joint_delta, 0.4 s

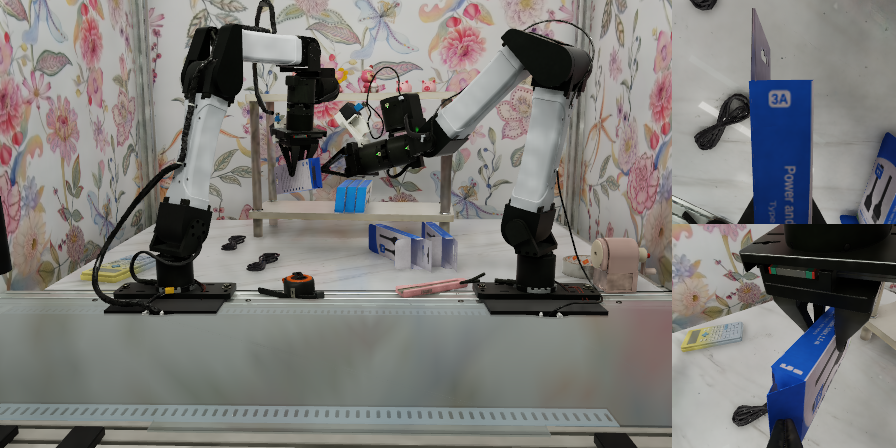R joints 53 80 37 28 -13 4, 230 55 199, 39 89 -25, 90 -42 -12, 0. L joints -34 108 108 -87 -6 -68, 308 124 187, 9 8 -99, 56 -83 -1, 21. Camera -1071 -17 333, 98 4 -19, 4 -100 -1

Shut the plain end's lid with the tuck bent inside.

R501563532540503496500 L498499497507500501499
